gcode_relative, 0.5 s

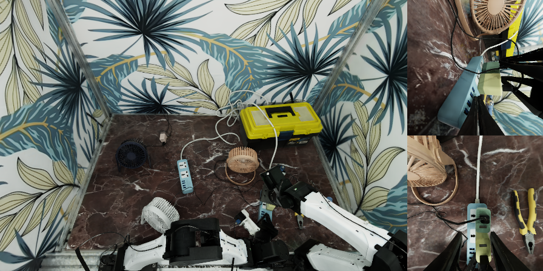R 232 -224 86, 44 -7 -90, -25 -97 -4, 45. L 163 -207 40, 86 -40 -32, 19 -33 93, 0. Camera -109 59 889, 62 -2 -78, -1 -100 2

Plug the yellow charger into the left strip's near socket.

T1 G91 G1 X-1.6 Y-0.3 Z-3.9 A-0.1 B1.0 C0.1 S45.6
T2 G91 G1 X0.0 Y0.1 Z0.1
